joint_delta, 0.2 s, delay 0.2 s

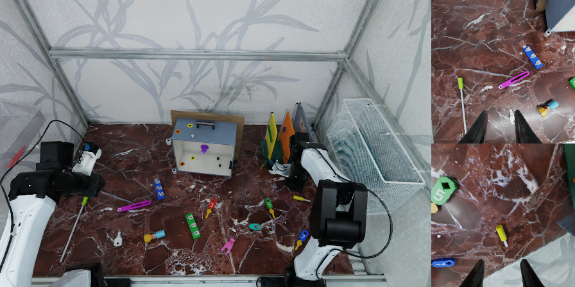R joints -6 98 72 -56 10 -64, 332 -363 101, 12 -18 -98, 83 -52 20, 37. L joints 6 60 65 -64 9 13, 255 305 239, 53 -9 -85, -18 -98 -1, 31. Camera -151 -43 902, 65 -2 -76, -1 -100 2

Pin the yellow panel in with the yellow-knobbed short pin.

R391569570448419249501 L500500500500500500499
